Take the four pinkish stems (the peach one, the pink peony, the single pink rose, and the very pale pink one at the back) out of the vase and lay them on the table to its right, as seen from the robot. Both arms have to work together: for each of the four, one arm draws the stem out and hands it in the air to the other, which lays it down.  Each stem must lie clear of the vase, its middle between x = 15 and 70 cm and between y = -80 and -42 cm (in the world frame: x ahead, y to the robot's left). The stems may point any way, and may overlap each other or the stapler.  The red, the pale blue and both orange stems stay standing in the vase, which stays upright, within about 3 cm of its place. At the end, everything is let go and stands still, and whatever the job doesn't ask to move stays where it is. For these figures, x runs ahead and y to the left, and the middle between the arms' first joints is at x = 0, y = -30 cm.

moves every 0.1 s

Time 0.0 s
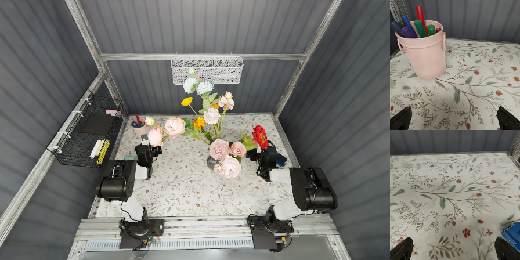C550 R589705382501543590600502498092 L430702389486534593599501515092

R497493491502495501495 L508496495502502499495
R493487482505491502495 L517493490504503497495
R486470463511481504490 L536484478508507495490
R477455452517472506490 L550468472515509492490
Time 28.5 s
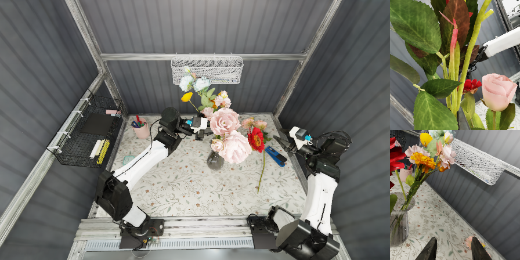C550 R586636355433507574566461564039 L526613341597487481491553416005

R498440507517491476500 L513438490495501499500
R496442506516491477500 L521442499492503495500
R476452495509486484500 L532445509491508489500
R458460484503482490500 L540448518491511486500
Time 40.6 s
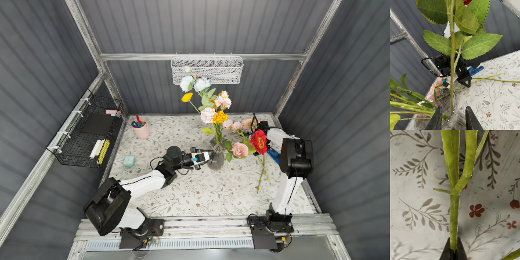C550 R593723379496600508592500538002 L521661344595502530525551418023

R500500500500500500522 L507499504
R500500500500500500522 L514499508501501500500
R500493499500500500515 L524499513
R500486499 L530504517500501502500
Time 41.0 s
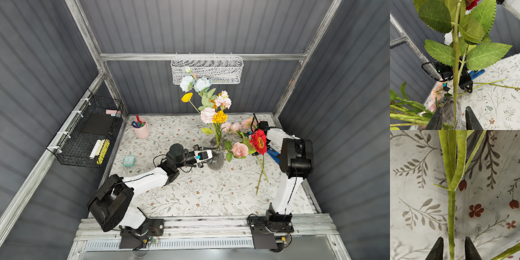C550 R593723379496600508592500538024 L526659346596501527523552418023

R500465497500500501505 L531506516
R500446496501499501500 L529506515500500502500
R498425491508495506507 L522509512
R496411485515491510505 L515511511499498503500
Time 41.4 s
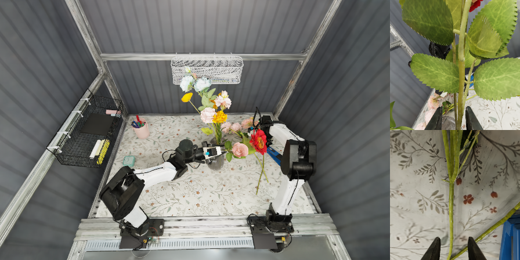C550 R592709380495599511592500540032 L535658349597500524521552417023

R492406478521486517507 L508512509499497503500
R490408476525482521500 L504510508499497503500
R486413476527479522505 L502510507499497502495
R481416476528477522500 L502511507499498502495
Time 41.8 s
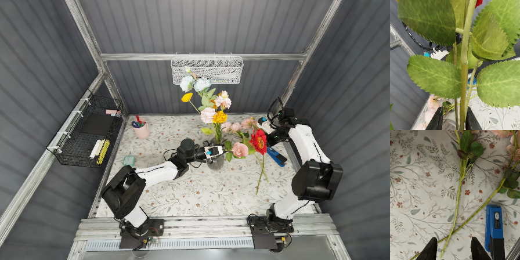C550 R592683375479593532587502550038 L536658349597501525521552417022

R476416477529476519500 L502511506499498502490
R474412479531476516500 L502511506499498502491
R473409479532477514500 L501509505500498502492
R473407477533477513500 L500505504500498501494
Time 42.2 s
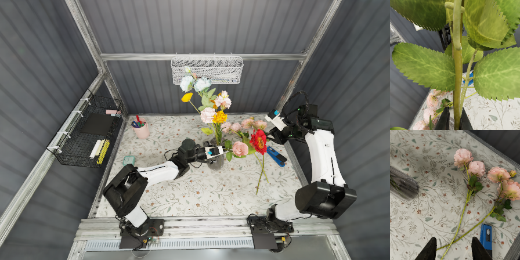C550 R587655369457574552574496567039 L536660350597503526521552417006

R473409475532478513500 L500495500501499500495
R473410474532478514500 L500487497
R472410472531477515500 L501471491501501499500
R471410470531477516500 L501455486501501497500
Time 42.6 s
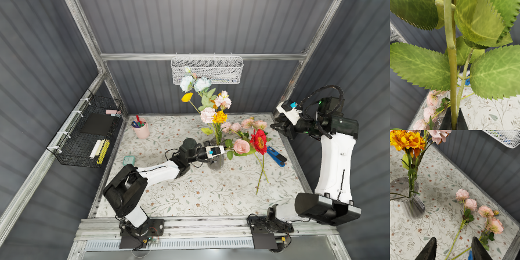C550 R583631365443554562565483574039 L537660351596504527521552417002

R472416471528478516500 L499440481502502496500
R475427474525478516500 L498434478503502495500
R481447480518482514500 L497436479502502496500
R486463485513486511500 L498441480
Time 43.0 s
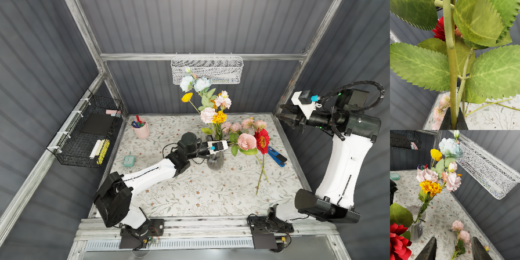C550 R576606358426528561553468578039 L538639345597498524521554419001

R490479489507491508500 L500441482
R494487491505494505500 L502437482499499502500
R496492494504496503500 L503434481500498503500
R498493495503497503500 L503433481500497504500
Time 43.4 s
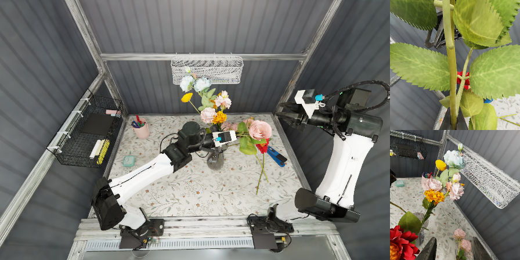C550 R575603357423523559551467580039 L541620340597496523521555420001

R498494495503498502500 L502439485499498503500
R498494496503498502500 L503447492497499502500
R499495496503498501500 L507456510493504495500
R499496497 L512460523489509488500
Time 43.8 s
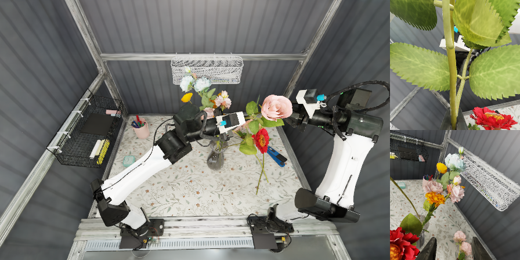C550 R575602357421521558550467580039 L543591337597488523526557422001

R499498498 L517461533485517479500
R499499498 L518455538483522471500
L524466533483524470500
L527479526484526471500
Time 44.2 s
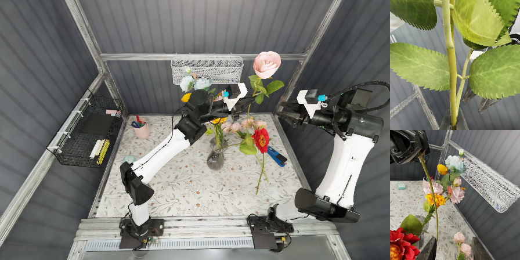C550 R575601356421520558550466580039 L553584354594469514525536410001

L520488513487522477500
L511490506491518483500
L498486496496512488500
L490479490500508491500
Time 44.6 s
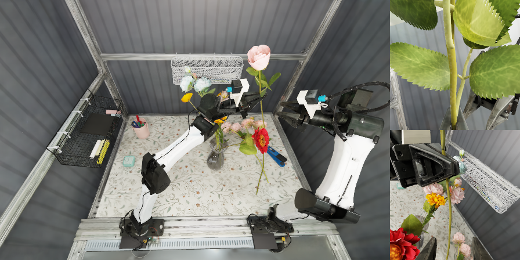C550 R574601356421520558549466580039 L560586358590457505516521404001

L489482490502505494500
L491488493501503497500
L493492495
L495495497
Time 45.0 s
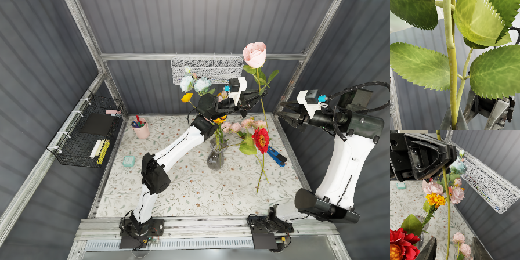C550 R574601356421520558549466580039 L559583357589454502514522403001

L495496497
L495496498
L496496498
L497496498
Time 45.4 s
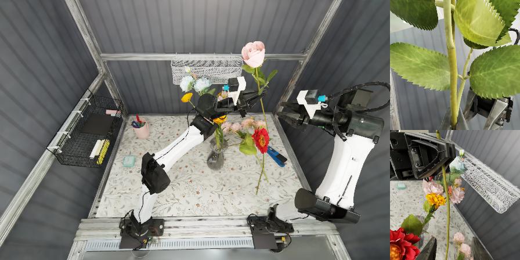C550 R574601356421520558549466580039 L558583357589453502513521403001

L497497498
L498497498
L498497498
L498497498
L498498499
hold
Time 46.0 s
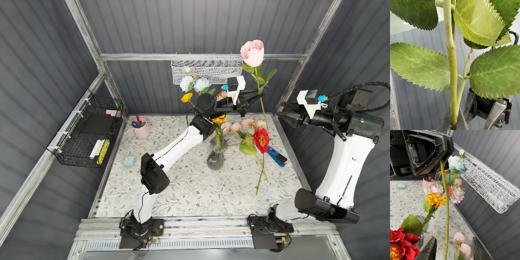C550 R574601356421520558549466580039 L557582356588453501513522403001

hold
L502503502
L502503502
L502502502
L502503502
L502502501
L502503502
L501502502
L501502501
R493502503 L501502501
R486503505499501501500 L501502501
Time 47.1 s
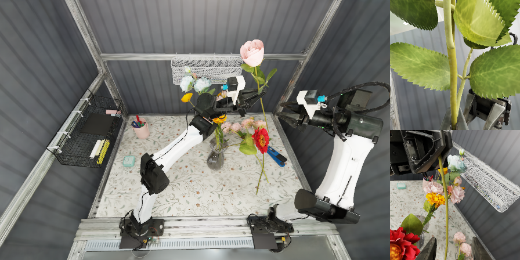C550 R574603356421520558550468580039 L557582356588453501513522403001

R477504510499501501495 L501502501
R470499512502501500495 L501502501
R471496517503502500495 L501502501
R476495522504504500500 L501502501
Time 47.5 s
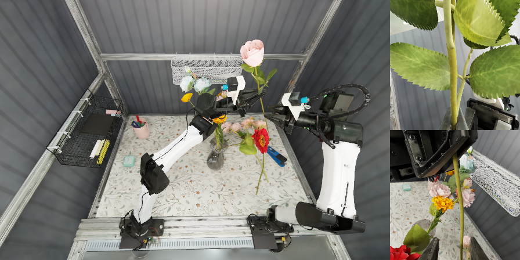C550 R564606358419522554548471583034 L557582356588453501513522403001

R484494522504505500500 L501501501
R490493519504505500500
R496491512504504500495
R498491508504503500495
